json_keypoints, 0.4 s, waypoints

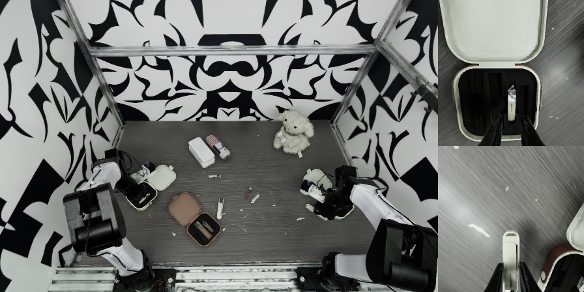R 227 -324 54, 14 16 -98, 75 -67 0, 17. L 300 371 53, 16 -18 -97, -64 -77 4, 18. Camera -122 67 885, 63 -1 -78, -1 -100 1
{"right": {"points": [209.6, -343.5, 170.9, 213.3, -311.6, 53.8, 240.6, -336.0, 53.7]}, "left": {"points": [281.8, 392.5, 170.0, 288.4, 355.9, 54.3, 312.4, 385.1, 52.6]}}

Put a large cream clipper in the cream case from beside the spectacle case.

{"right": {"points": [232.7, -407.4, 179.7, 249.5, -380.2, 63.6, 262.2, -395.6, 63.5]}, "left": {"points": [281.9, 392.6, 170.0, 288.8, 356.4, 54.3, 312.2, 384.7, 52.7]}}
